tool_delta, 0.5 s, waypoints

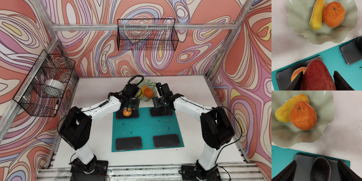R 155 788 538, -11 80 59, 96 -6 26, 74. L -19 764 504, 23 83 51, 95 -9 -29, 53. Camera 888, -1 78 62, 100 1 0

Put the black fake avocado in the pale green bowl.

R453510479491503520498 L545495528493501502479
